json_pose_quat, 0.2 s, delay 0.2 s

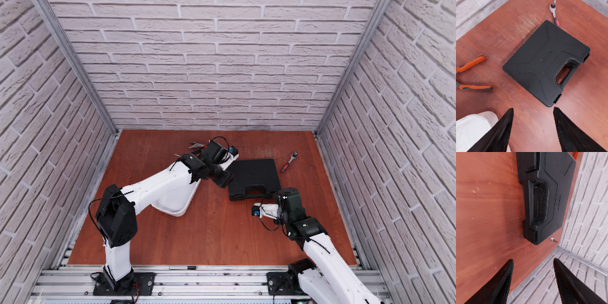R 260 -258 122, 70 2 -72, 71 4 70, 59. L 365 -51 153, 39 -41 -82, -72 -69 -1, 59. Camera -104 -48 901, 62 -1 -79, 0 -100 2
{"right": {"position": [0.260, -0.258, 0.122], "rotation": [0.264, 0.639, 0.670, 0.269], "gripper": 0.059}, "left": {"position": [0.365, -0.051, 0.153], "rotation": [0.114, 0.878, -0.376, 0.274], "gripper": 0.059}}

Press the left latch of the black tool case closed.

{"done": true}
